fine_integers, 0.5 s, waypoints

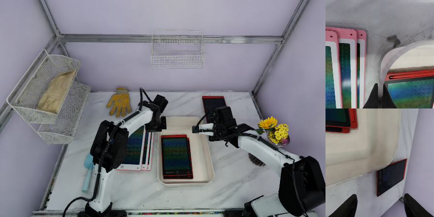R 378 -185 141, 65 9 -76, 76 3 65, 66. L 410 76 69, 23 -13 -97, 1 -99 13, 4. Camera -126 65 895, 63 -1 -77, -1 -100 1
37817,-18462,14135,17765,18866,7500,6605,41043,7596,6887,29884,369,3423,420

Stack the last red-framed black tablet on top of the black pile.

29196,-13136,14510,20020,20275,4351,7310,41047,7612,6883,29887,398,3419,0
